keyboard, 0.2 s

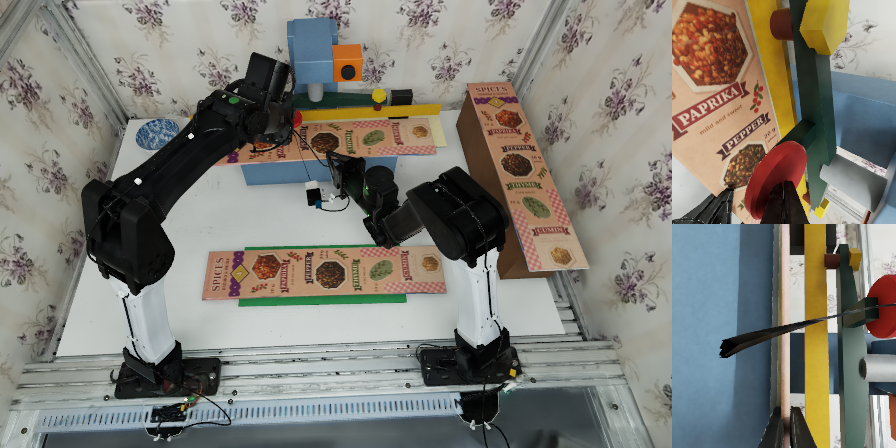R -12 696 604, -57 1 82, 0 -100 2, 4. L -107 593 624, 16 68 71, 12 -73 67, 0. Camera 840, 0 86 52, 100 0 0

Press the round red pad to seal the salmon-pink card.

R> x4 L> f5 k1
